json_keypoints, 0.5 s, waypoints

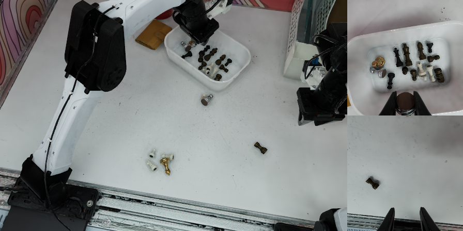R 254 -253 112, -4 -1 -100, 17 -99 0, 34. L 468 26 109, 25 -20 -95, -66 -75 -2, 25. Camera -121 3 717, 48 8 -87, 17 -98 1
{"right": {"points": [258.8, -252.0, 232.0, 249.9, -226.3, 112.1, 259.1, -279.7, 112.2]}, "left": {"points": [437.8, 49.9, 222.3, 453.6, 9.3, 108.3, 483.0, 43.0, 109.1]}}

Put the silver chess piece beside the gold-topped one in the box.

{"right": {"points": [249.0, -237.8, 226.9, 239.5, -212.5, 106.9, 256.3, -263.7, 106.9]}, "left": {"points": [457.3, 45.1, 149.2, 473.9, 24.1, 31.8, 483.9, 41.4, 31.8]}}
